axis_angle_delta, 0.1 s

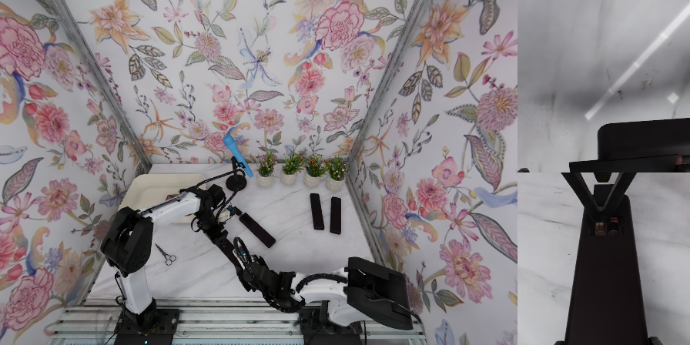R 167 -6 77, 60 57 -56, 70 -72 1, 47. L 273 106 69, -16 -16 -97, -70 -68 23, 82. Camera -112 -68 870, 68 0 -73, 0 -100 0

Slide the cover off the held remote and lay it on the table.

right position: 0.0 0.2 0.2; rotation: 0.88 -0.32 0.36 0.7; gripper: 0.2
left position: 0.1 -0.1 0.1; rotation: 0.65 -0.74 0.16 0.2; gripper: 7.7
